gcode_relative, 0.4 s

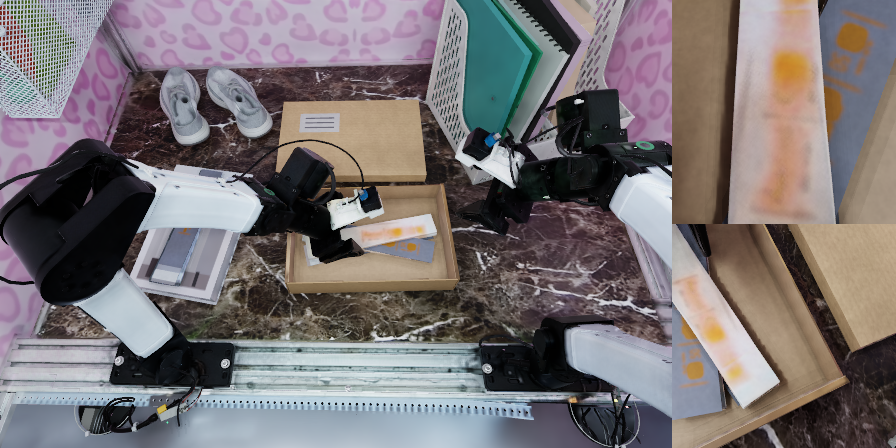R 250 -190 163, 37 60 -71, 91 -40 13, 89. L 231 3 41, 13 -63 -76, -98 -19 -1, 67. Camera -119 1 713, 49 5 -87, 2 -100 -4

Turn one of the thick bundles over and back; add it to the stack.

T1 G91 G1 X0.0 Y0.0 Z0.0 A0.0 B0.0 C0.0 S89.0
T2 G91 G1 X0.1 Y-0.2 Z-9.3 A1.3 B1.1 C0.4 S67.9
